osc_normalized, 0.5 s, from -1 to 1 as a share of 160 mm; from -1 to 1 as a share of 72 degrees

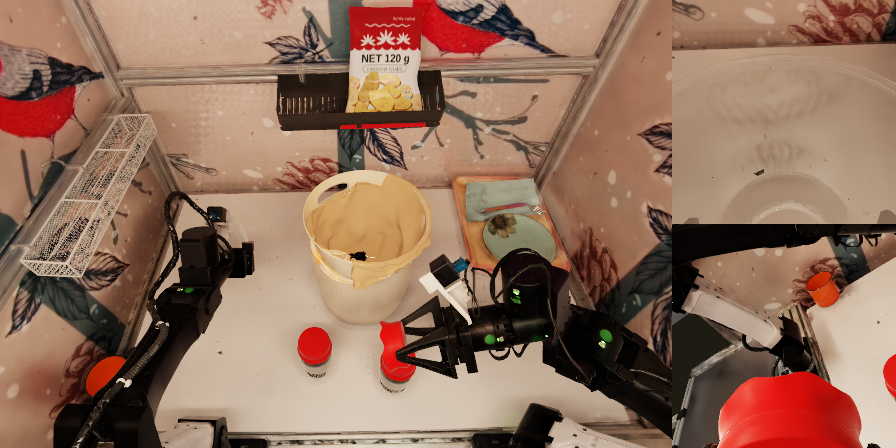R 96 -41 346, -2 96 -28, 84 -13 -53, 64. L 380 290 205, 85 -3 -52, -4 -100 -1, 74. Camera -125 50 876, 64 1 -77, -1 -100 -2

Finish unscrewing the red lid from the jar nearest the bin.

[-0.009, 0.077, -0.049, 0.039, 0.140, 0.020, -0.13, -0.002, 0.012, -0.378, -0.001, -0.004, 0.002, -0.35]
